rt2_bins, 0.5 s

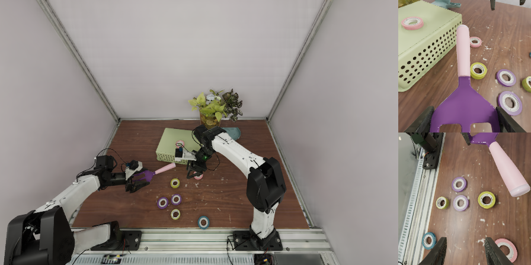R 247 -6 161, -32 58 -75, 94 10 -33, 45. L 246 209 113, 31 -81 -50, -92 -38 5, 73. Camera -53 -65 796, 65 1 -76, 0 -100 -1

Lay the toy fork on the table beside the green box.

0 128 128 128 128 128 129 135 142 181 128 138 130 180 171
